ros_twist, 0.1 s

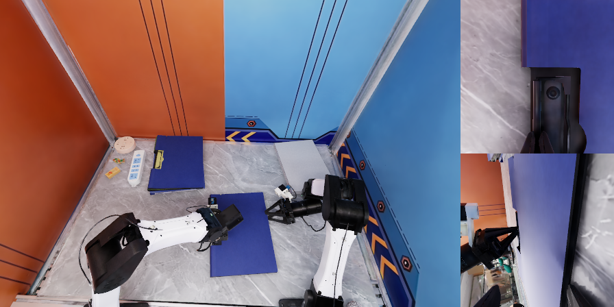R 312 -214 34, -5 94 -33, 2 -33 -95, 55. L 258 10 18, 37 5 -93, 5 -100 -4, 6. Camera -56 -40 835, 65 -2 -76, -2 -100 1

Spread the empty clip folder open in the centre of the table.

right_twist: {linear: {x: 0.000, y: 0.031, z: 0.009}, angular: {x: -0.04, y: -0.04, z: 0.02}}
right_gripper: {position: 0.056}
left_twist: {linear: {x: 0.003, y: 0.003, z: -0.002}, angular: {x: 0.00, y: 0.00, z: 0.00}}
left_gripper: {position: 0.000}
